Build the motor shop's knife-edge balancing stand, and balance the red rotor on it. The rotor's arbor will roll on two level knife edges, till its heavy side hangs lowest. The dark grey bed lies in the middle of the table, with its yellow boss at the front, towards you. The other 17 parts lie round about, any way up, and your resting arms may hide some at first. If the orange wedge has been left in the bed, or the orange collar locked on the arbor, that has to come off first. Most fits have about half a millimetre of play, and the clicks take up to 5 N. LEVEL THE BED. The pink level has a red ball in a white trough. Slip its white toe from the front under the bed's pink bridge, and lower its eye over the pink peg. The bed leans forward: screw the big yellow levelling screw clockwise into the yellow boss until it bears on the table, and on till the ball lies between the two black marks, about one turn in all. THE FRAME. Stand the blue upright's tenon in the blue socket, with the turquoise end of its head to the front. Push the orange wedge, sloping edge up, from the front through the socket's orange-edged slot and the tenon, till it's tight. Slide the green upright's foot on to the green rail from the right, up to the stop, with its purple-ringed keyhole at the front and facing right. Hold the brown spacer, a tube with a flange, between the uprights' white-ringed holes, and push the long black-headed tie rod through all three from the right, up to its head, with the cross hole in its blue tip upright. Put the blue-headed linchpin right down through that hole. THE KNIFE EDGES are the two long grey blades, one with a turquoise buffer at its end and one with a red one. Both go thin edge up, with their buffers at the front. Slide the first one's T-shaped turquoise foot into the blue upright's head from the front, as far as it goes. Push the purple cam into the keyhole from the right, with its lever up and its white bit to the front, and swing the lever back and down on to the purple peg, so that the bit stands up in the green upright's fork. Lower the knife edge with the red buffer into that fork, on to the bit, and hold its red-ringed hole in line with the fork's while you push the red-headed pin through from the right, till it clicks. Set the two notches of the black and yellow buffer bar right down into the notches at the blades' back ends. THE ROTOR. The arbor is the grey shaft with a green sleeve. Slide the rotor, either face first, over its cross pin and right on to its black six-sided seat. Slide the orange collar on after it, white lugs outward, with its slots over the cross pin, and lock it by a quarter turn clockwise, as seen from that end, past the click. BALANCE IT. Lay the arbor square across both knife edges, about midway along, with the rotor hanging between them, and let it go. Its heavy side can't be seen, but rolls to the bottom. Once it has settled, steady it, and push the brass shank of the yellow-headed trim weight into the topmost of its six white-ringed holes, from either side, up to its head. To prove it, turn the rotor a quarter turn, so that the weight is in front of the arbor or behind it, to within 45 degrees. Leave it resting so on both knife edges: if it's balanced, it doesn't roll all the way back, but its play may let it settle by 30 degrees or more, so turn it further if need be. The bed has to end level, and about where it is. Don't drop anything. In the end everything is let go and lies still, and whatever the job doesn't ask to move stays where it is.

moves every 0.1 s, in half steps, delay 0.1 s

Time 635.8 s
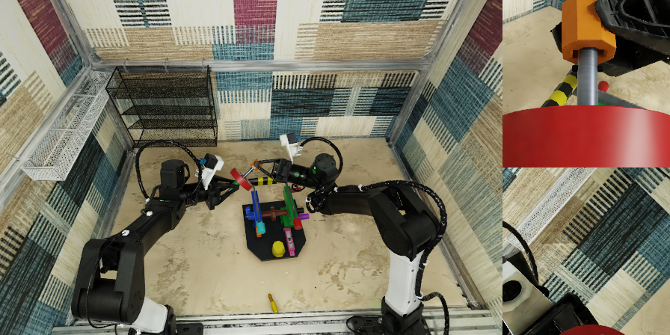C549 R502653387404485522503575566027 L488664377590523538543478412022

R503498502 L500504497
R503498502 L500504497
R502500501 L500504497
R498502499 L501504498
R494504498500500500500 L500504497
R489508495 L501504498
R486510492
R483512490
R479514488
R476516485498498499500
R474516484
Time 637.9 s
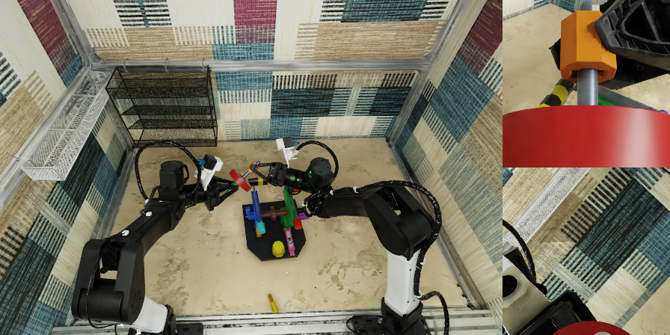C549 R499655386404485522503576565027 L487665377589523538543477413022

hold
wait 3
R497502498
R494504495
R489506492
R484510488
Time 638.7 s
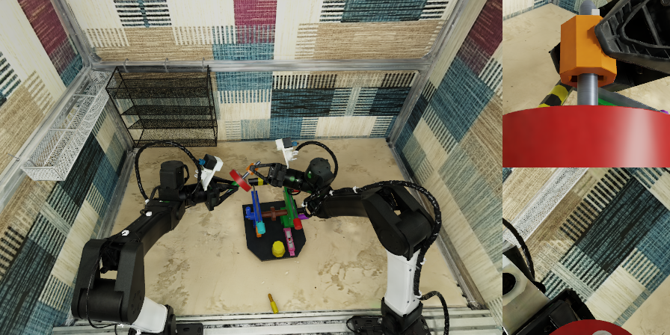C549 R498655386404485522503576565027 L487665377589523538543477413022

R482510487
R481512486
R484508488
R484508488
R484508488
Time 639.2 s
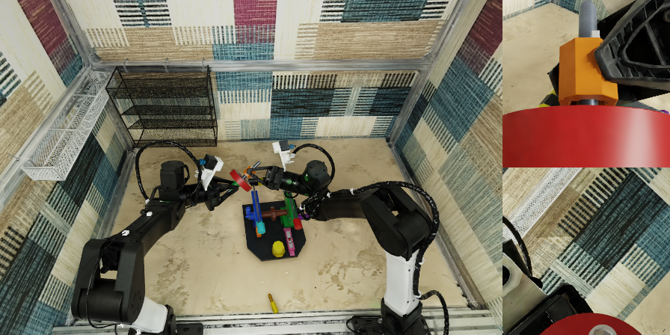C549 R496657384404486522504576564027 L487665377589523539544477413022

R484508488500498503500
R484508488
R485506489
R489504492
R492502494
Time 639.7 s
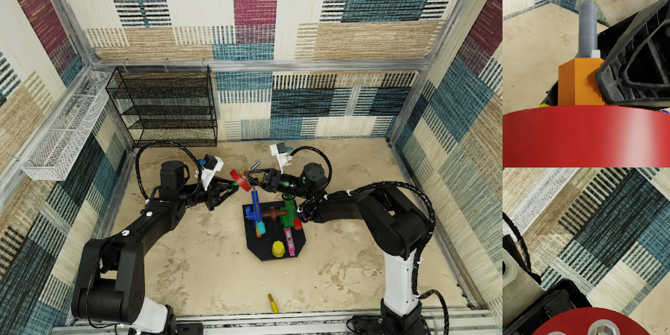C549 R494658383404486522503576565027 L487665377589523539544477413022

R494502495
R494502495
R494502495
R494502495
R494502495
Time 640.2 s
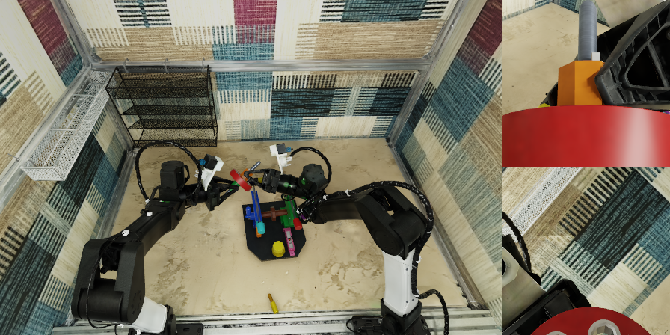C549 R494659383404485522503576565027 L487665377589523539544477413022

R495502494
R495502494
R496502495
R496502495
R496502495
R496502495
R496500495
R496502495
R496502495495498496490 L500496500506498502490
R496502495492502494490 L500496500509496504490
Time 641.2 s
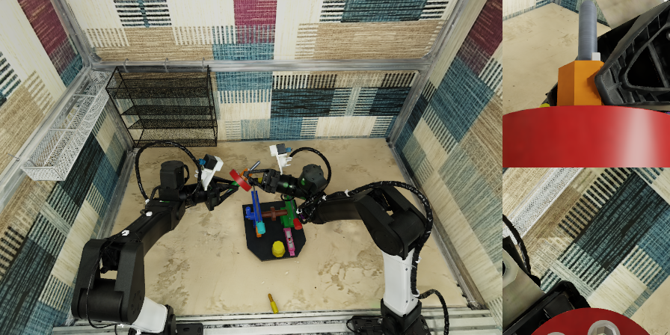C549 R494659383404484523503576565027 L487665377589523539544477413022

R495502494485506489490 L500496500514492508490
R496504492481508486490 L500496500519488511490
R499502492477510484490 L502496497524486515490
R497504490476510482490 L501498496528484515490
R499506492475512480490 L501500498530482517490
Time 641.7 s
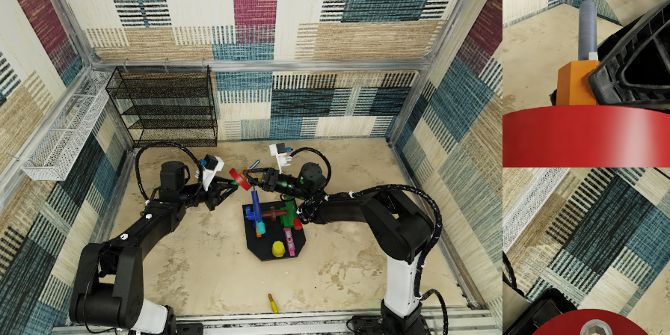C549 R494658384405490530510581558027 L487665377586525544549483414022

R499508492474512478490 L501500498532482518490
R500504493472514477490 L503498500535482520490
R500500493472516480490 L502494501538480520490
R501496496472516480490 L500490503540480519490
R500492497475516480490 L499486504540478519490
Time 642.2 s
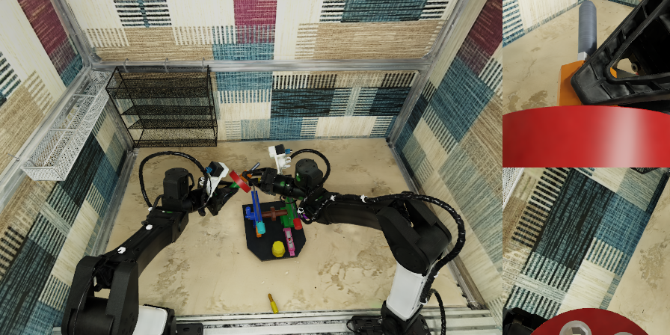C549 R494661383408508539525588541027 L486666376578529555558500419022

R500488497475516480490 L501482506542478518490
R501484496477516481490 L501478506544480517490
R502480494478516482490 L501476506544480517490
R502478494480516483490 L501474506543482516490
R502474494483514486490 L501470506544482514490
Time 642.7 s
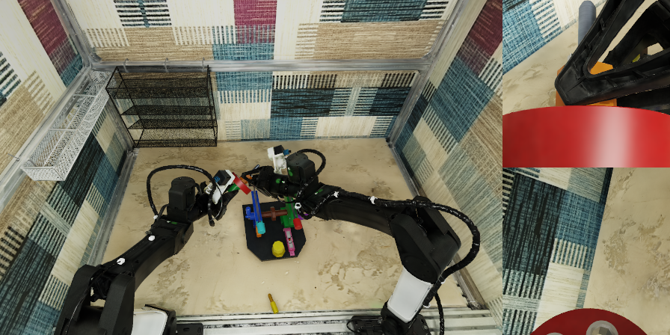C549 R494663383416528546541589520027 L486668376568529568565520427022

R500472493485512487490 L499468504542482513490
R500470493487510488490 L499468504541482512490
R499468494490508490490 L499464504541482512490
R497466493493506493490 L496464505540484509490
R495466494496504495490 L496464505537484507490
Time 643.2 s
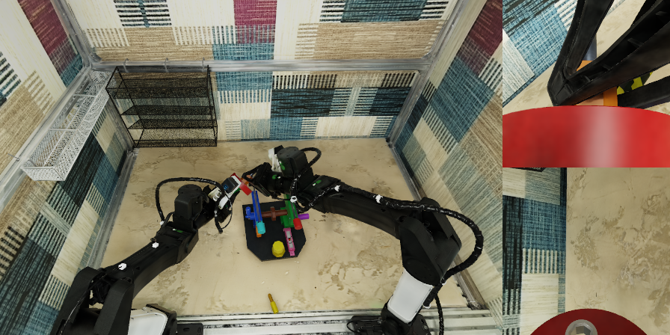C549 R495664383425545549552586500027 L487669376559526576567536435022

R492466494 L494466505531488505490
R491464496506498502490 L493464507526488502490
R488466496510496503490 L491466506523490499490
R488466496509494504490 L491468506523490499490
R488466496511494505490 L490468507523490499490
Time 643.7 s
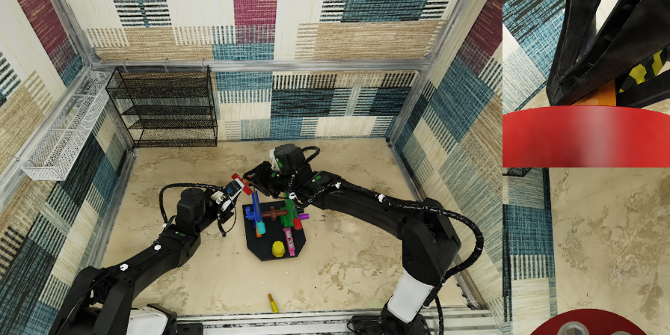C549 R496664383429550549555583494027 L488668376558524578567541438022

R487466498511494505490 L490468507523490499490
R487466498511494505490 L490466507520490500490
R487466498511494505490 L490466507520490500490
R487466498511494505490 L490466507520490500490
R487466498511494505490 L490466507520490500490
R487466498511494505490 L490466507520490500490
R487466498511494505490 L490466507520490500490
R487466498511494505490 L490466507520490500490
R490472497509494504490 L491474506517492500490
R491478499506494505490 L494478505513492499490
R492484497505496504490 L495484504510494500490
R494490498503496502490 L496488505507496500490
R495494496503496502490 L498492503504498501490
R497500498503496502490 L498496503502498501490
R495498496505496504490 L498494503
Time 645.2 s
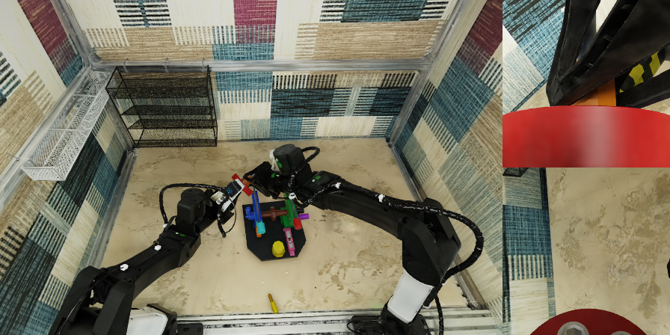C549 R496665382430551549555583492027 L488669376558524578567541437022

R494494498505494504490 L498492506
R494490501508494503490 L497488508507496500490
R493486503509494504490 L496484509507496500490
R493486503509494504490 L496484509509496501490
R493486503509494504490 L497484508509496501490
R493486503509494504490 L497484508509496501490
R494486501509494504490 L497484508507496500490
R494486501509494504490 L497484508507496500490
R493486503509494504490 L497484508509496501490
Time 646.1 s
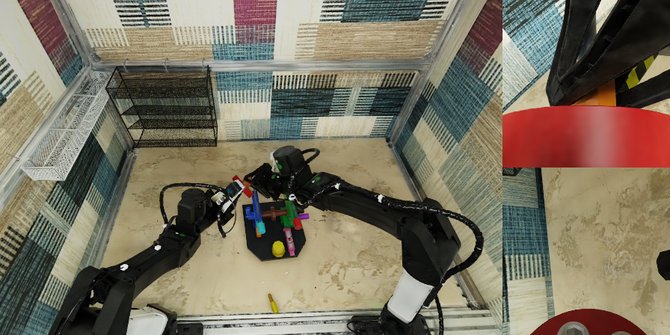C549 R496666382430552548555583491027 L488670375558526577566539436022

R493484503509494504490 L497484508510496500490
R493484503509494504490 L497484508510496500490
R493484503508494503490 L497484508510496500490
R493484503508494503533 L497484508510496500490
R493484503509494504533 L497484508510496500490
R495482504509494504522 L491486513507492500490
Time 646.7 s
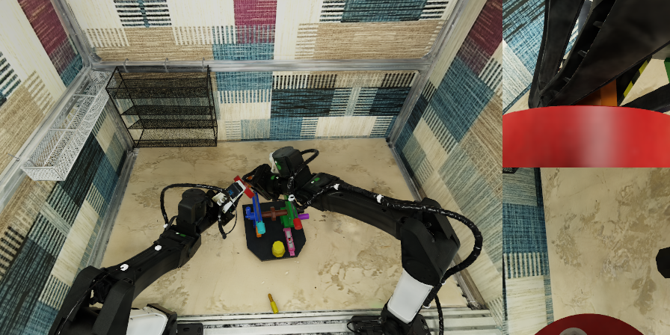C549 R496667382430553548556582491048 L489670375560526576565540435022

R493474503510494507500 L486488512506492499490
R493474503507494507500 L486490512504492498490
R494476501507494507500 L489490512504492498490
R496480499503496507500 L489494509501494498490
R497484498501496506500 L490498507
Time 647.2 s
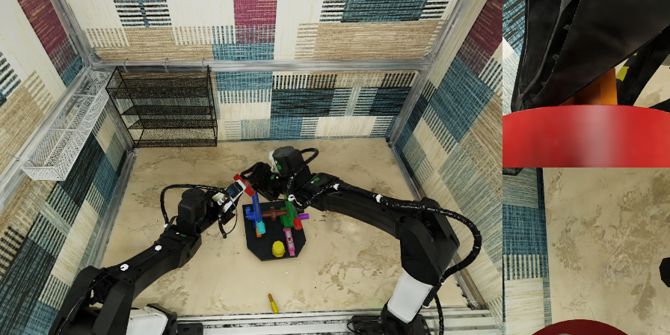C549 R496666383429551549556583494059 L489668375559523577565542437022

R500488493 L491502506
R503488492 L492504504
R514484488 L494504505
R523480482 L495504504
R533472475 L495504504
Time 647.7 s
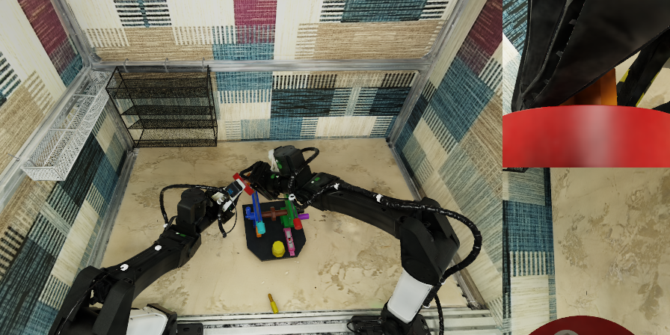C549 R495666382428550548554584496059 L489668376559522577566543438022

R540468472 L495506504
R541468473 L493508503496496502490
R536478481 L493514503496496502490
R537484490498508496500 L493516500496496502490
R538488498499510494500 L493516500496496502490
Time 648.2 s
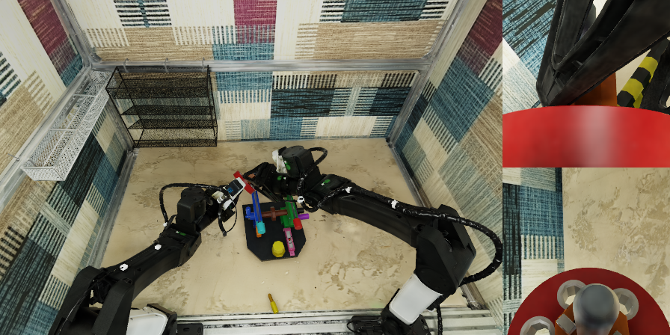C549 R498661377424548545552585498059 L489666376560521577565543438022

R541488498499512494500 L494516498496496502490
R543484499501512496500 L494516498496496502490
R543482502501514496500 L496516499496498502490
R545478506501514496500 L497516498
R542480510502514497500 L498516496
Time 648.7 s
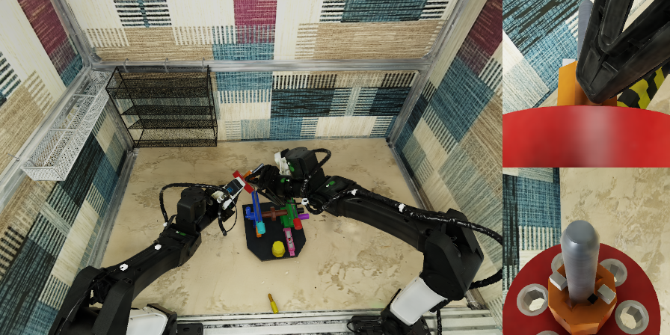C549 R500660374424549543553585498059 L489666376559521578566543439022

R538484512502514497500 L498516496
R535488513501516496500 L498516496
R533490516501516496500 L500514497
R533490516501516496500 L500510497
R532488518502516497500 L501506498
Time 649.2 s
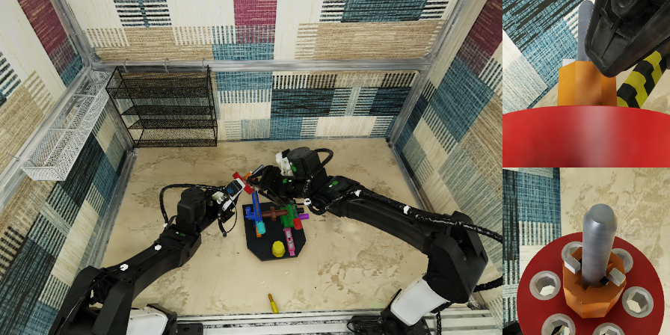C549 R501660372424549542554584498059 L488667376558522578566543438022

R524490518502514497500 L501506498
R513498512501510498500
R505504506
R500504503
hold
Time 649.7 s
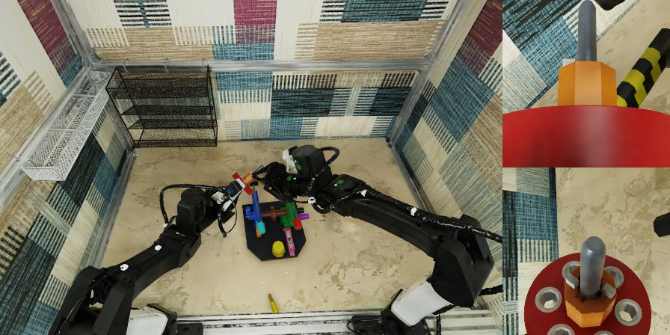C549 R505658375427550548555584496059 L488667376558522578566543438022

hold
hold
hold
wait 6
R504484498500500500480 L502484501
R509468494500498500480 L500468503
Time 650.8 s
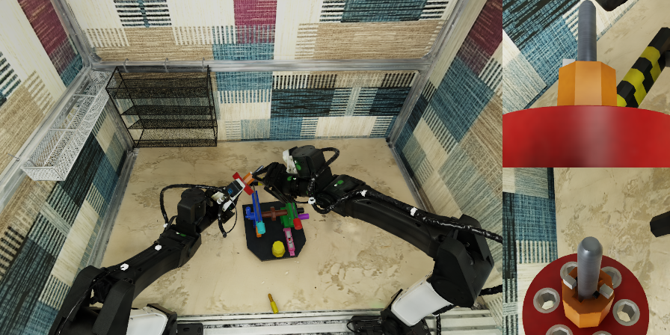C549 R505658375428550548555584495055 L488668376558523578566543438022

R528432481498498499489 L505440504496502502490
R545392468498498499500 L509406504498504503490
R557370452500498497500 L524398505494514508490
R560374437498498496500 L534416500488522516490
R535448427491498486500 L547470492474532523490
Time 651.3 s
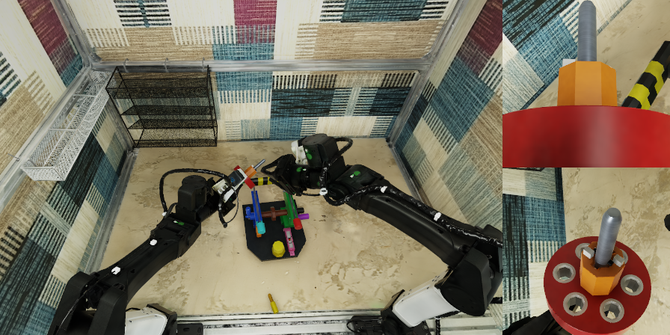C549 R511644371428550549554584495040 L490659378559528576564541435022

R508518427482498477500 L557518487461540531490
R479588423477500466500 L560552474451546534490
R461620420476500461500 L559558463448550534490
R461638420480502456500 L554538453453550528490
R468646425485506452500 L555516448458552521490
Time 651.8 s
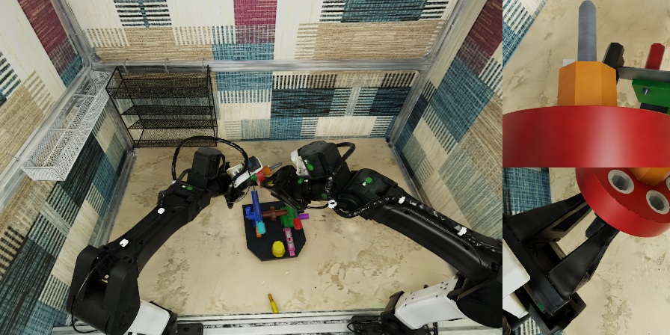C549 R508646356432560542563577492040 L500661380566553553541534415022

R479642423492506453500 L555504458466548513490
R488632420500506453500 L555500468473544507490
R499624416505504452500 L542524469476536502490
R508620414511502451500 L532546466478528504490
R521618409518500451500 L519552460479522502490
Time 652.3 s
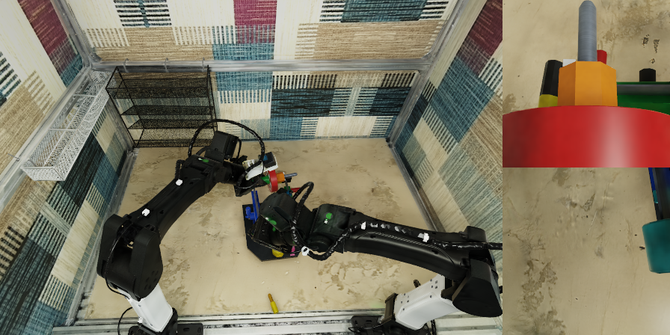C549 R501671336449578537582557493040 L509664380570565530520523405022

R531616409523498450500 L514550461482516502490
R543608410531494451500 L510538463484514498490
R549600415537492452500 L509532467488512496490
R560590420544488456500 L510524473491512496490
R567580428548484458500 L512522474492510494490
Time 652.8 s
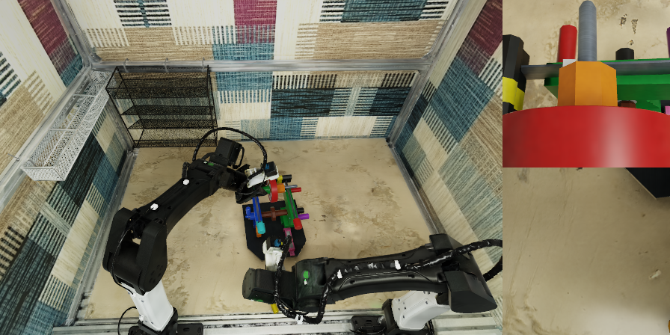C549 R504692313466584543594534509040 L509673378569569523515518403022

R569564441550482465500 L512518474491510496490
R568552453549482469500 L512518474491510496490
R562538468545482476500 L510512475491510496490
R557530479541484478500 L510510475491510496490
R547518492536488481500 L512508474489510495490
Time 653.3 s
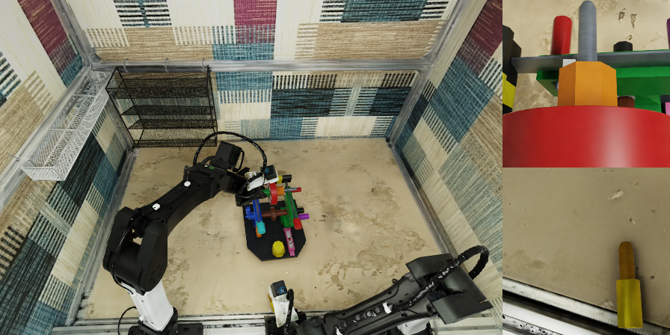C549 R513704296470578555594514532040 L509676377569569523515518403022

R539512501531492485500 L512506474489510495490
R533508509525496486500 L512508474489510495490
R529506514522498486500 L509508477491508496490
R527504517519500487500 L505506479491506499490
R524504518518500486500 L502504487494504501490
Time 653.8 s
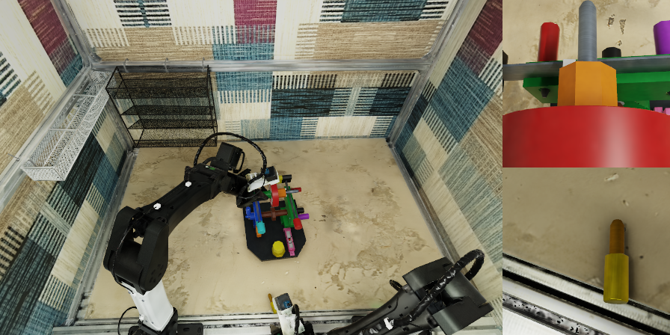C549 R516706293468574559592510538040 L510676376571567520513516402022

R524504518518500486500 L499502492
R524504518518500486500 L498502496
R524502518517500487500
R522502514514500488500
R517500510510500490500
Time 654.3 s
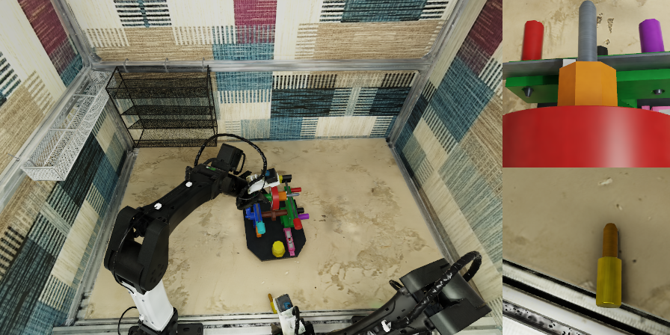C549 R517706294469572562592506538040 L510677374571568517511513401022

R513500507506500492500 L500496503
R506500505 L500494503
L500494503
L499494504
L499494504
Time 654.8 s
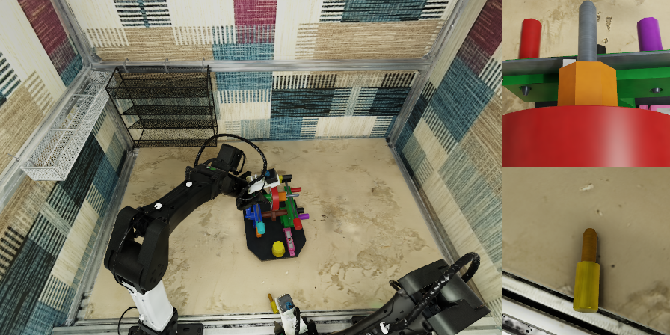C549 R519706295473571565592501538040 L510677374571568517511513401022

L499496504
L499496504
L499494504
L499494504
L500496503
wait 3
L499504502
L500510503
R497498498 L500516503
L502522501
L502526501
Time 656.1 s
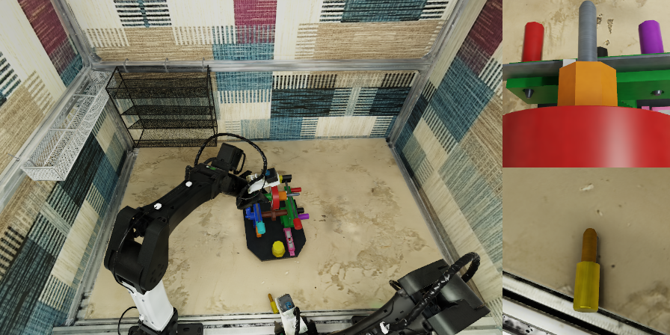C549 R519706295472571565592501538040 L511677374571568517511513401022

L502530501
L501534498
L500536497
L500532497
L500528497
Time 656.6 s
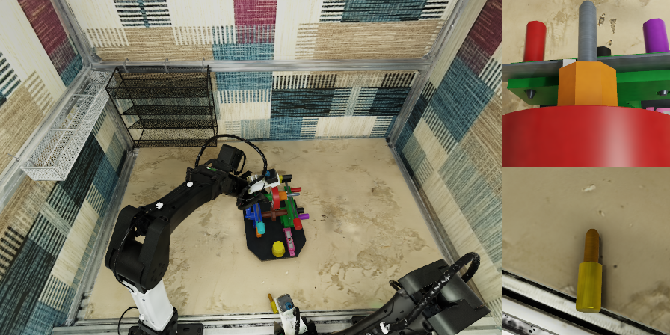C549 R519706295472571565592501538040 L511678375571568518511514402022

L500524497
L500524497
L499524494
L499524494
L498520496
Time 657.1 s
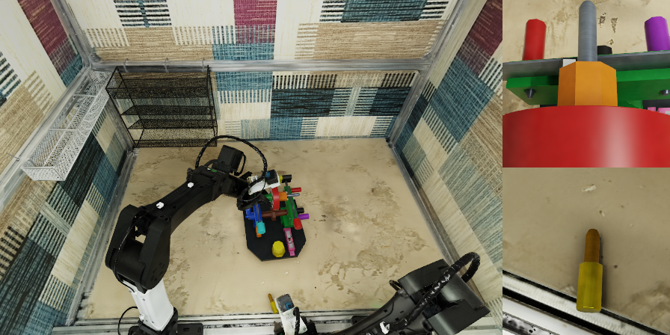C549 R518706295472571565592501538040 L511679375572568518511514402022

L498512499
L499504502
hold
hold
hold
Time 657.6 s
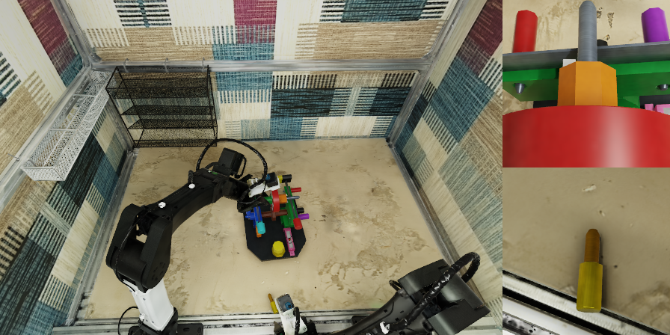C549 R518706295472571565592501538040 L511681374571568517510514402022

hold
L498500499500498500536
L497500500500498500536
L495502496497498500524
L491504491495498504500
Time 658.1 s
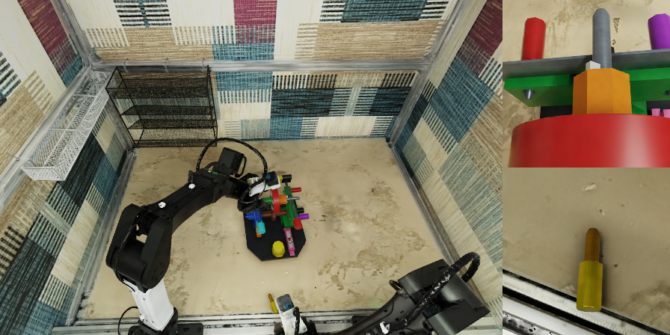C549 R519706295472571565592501538040 L512680375572567519511516402056

L484498488493498503500
L477490488495500504500
L466480485
L460468481
L453460483
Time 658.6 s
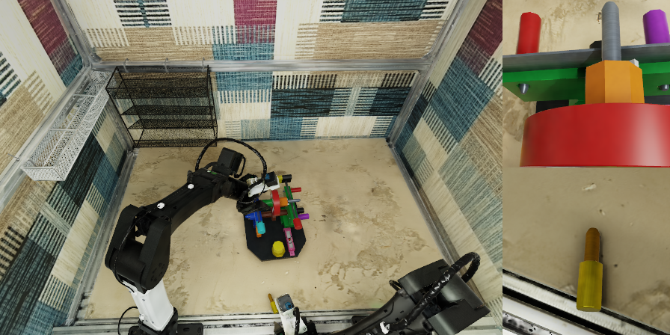C549 R519706295472571565592501538040 L510680374571568518511515402057

L452454480
L467464484
L481472486
L493478490
L494480491
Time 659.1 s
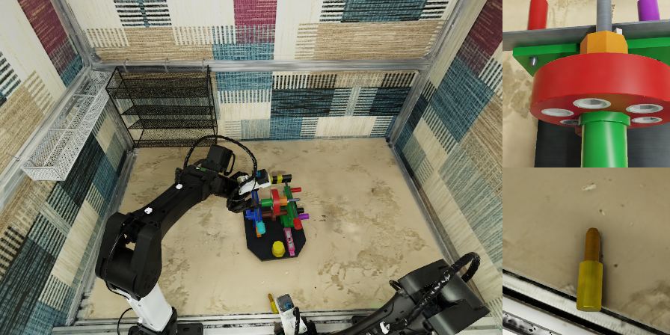C549 R519706295472571565592501538040 L504676373571568518512514402057

L495480494
L494480495
L495480496
L497486498
L500494497
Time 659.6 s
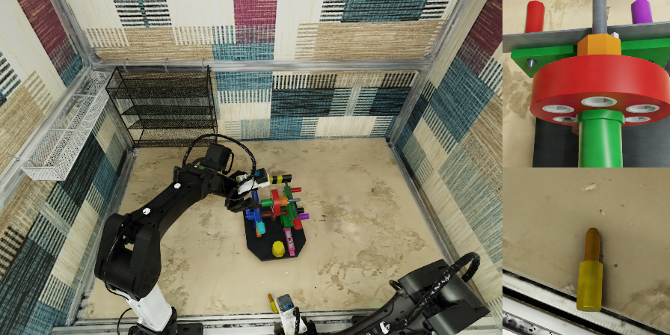C549 R519706295472571565592501538040 L503674372571568517511514402057

hold
hold
hold
hold
hold
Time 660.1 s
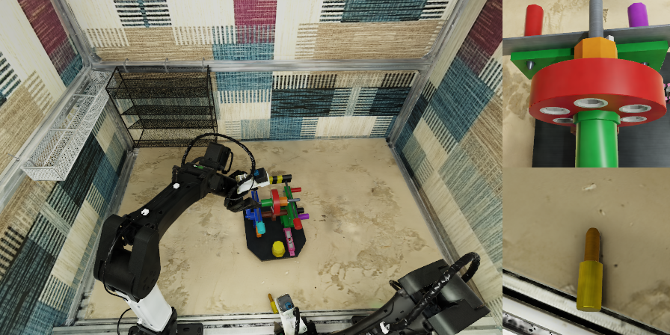C549 R519706295472571565592501538040 L503673372571568517510514401057

hold
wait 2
R498500503499504502491
R493498507499508502491
R487504515499510502495
R484514526498512499500
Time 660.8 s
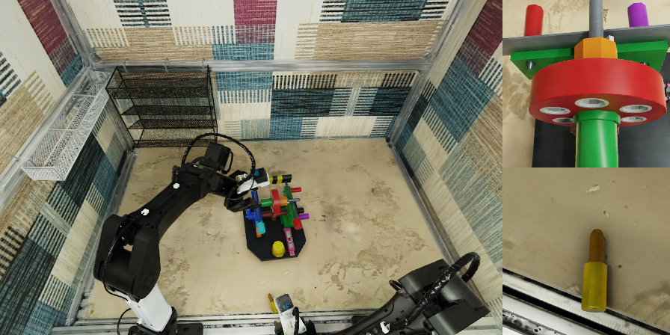C549 R517705295472571564593503538031 L503673372571568517510514401057

R488532533500510497500
R487546535
R487550532
R491554530
R496550526501496496500
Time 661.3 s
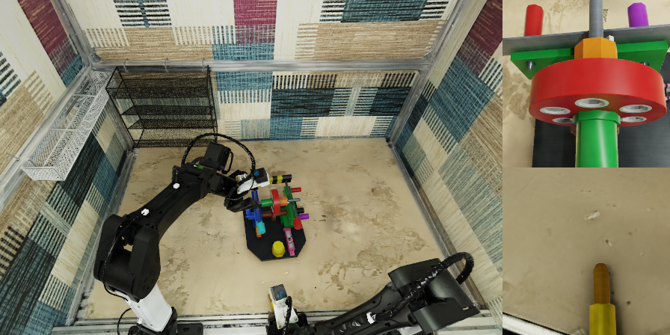C549 R514708301475571565595505532031 L503673372571568517510514401057

R496546522501496496500
R500538517
R502534514
R507532510500500493500
R510530507500500493500
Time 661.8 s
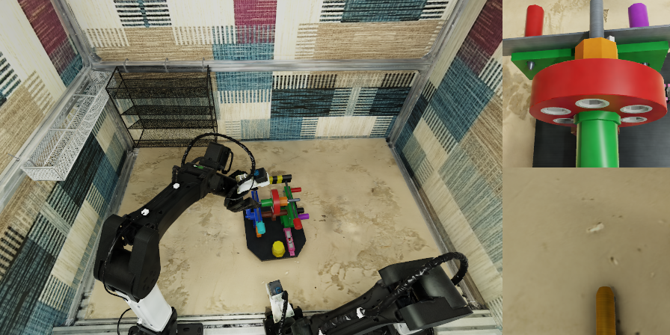C549 R512712305474571565594505533031 L503673372571568517510514401057

R511528505500500493500
R509524504502500494500
R511524505502500494500
R514524505500502493500
R514524505501502491500
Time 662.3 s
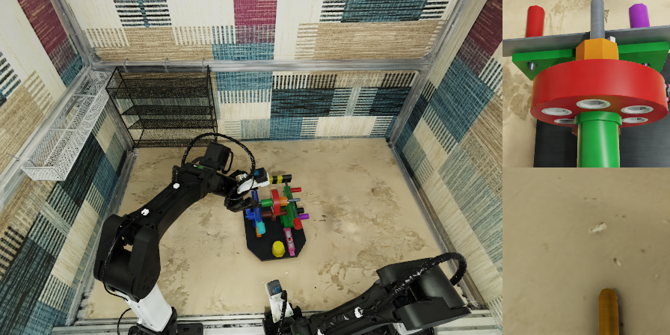C549 R512713305474571565594505533031 L503673372572568517510514402057

R514520505502502494500
R508512503
R503504502
hold
hold
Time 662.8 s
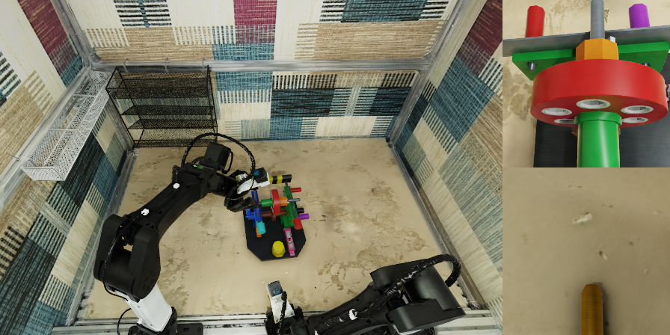C549 R514715306476572565594501533031 L503673372572568517510514402057

hold
hold
R500498500500500500474
R500498500500500500474
R500498500500500500488
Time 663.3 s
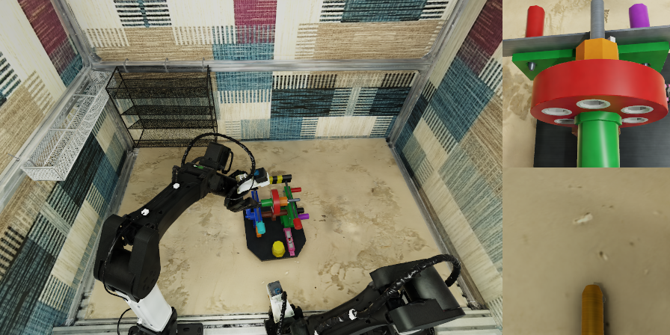C549 R514716306476572565594501533016 L503673372572568517510514402057

R500498500500500500491
R500498500500500500491
R500498500500500500491
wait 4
R499492502 L499486504500498497469
R499486504 L501472508501498496469
R502468501 L506450522502494487483
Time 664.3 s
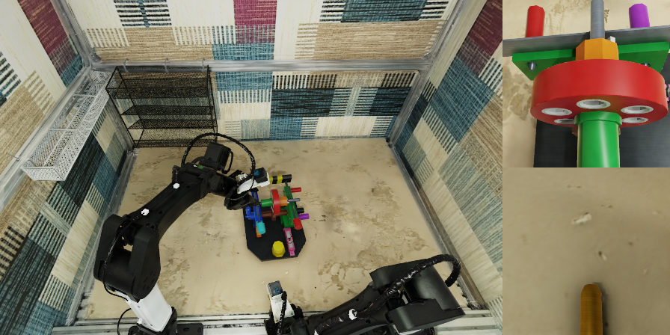C549 R514716306476572566594501533014 L504673372572568517510514402035

R500452497500502500490 L510434534502492477500
R504422481500502500490 L510440544502490462500
R512402467500502497490 L512450555506490450500
R523384450499498494490 L509460553508494444500
R537378442499494487490 L506472544508500441500
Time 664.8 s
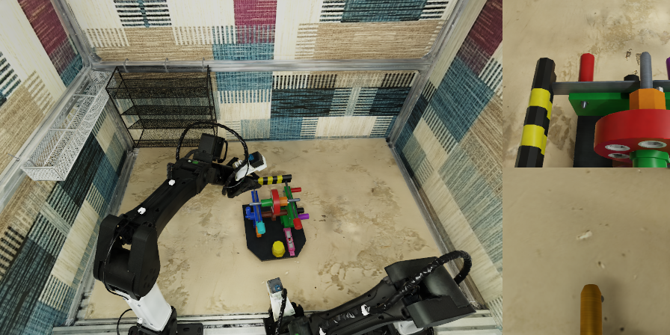C549 R514705304478572566595501531015 L504664380580554525520516403026

R539400459496488475490 L499470529512506442500
R540424479490486463490 L494464518517510443500
R537462510482480450490 L488458499519516447500
R530484527474474440490 L482454487521520451500
R522496541467470439490 L475462470522524456500
